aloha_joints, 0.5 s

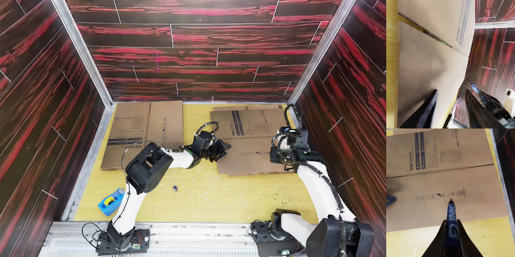R joints -11 61 44 -38 -2 -2, 277 -349 141, 56 -7 -83, -14 -99 -1, 18. L joints -46 127 75 25 22 -79, 357 -154 65, 29 -85 -44, 15 -41 90, 49. Camera -120 35 874, 61 -3 -79, -6 -100 -1
[-0.807, 2.219, 1.304, 0.429, 0.384, -1.382, 0.53, -0.197, 1.067, 0.767, -0.665, -0.039, -0.036, 0.19]

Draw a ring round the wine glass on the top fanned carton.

[-0.813, 2.242, 1.311, 0.405, 0.378, -1.382, 0.54, -0.182, 1.048, 0.687, -0.591, -0.009, -0.011, 0.00]
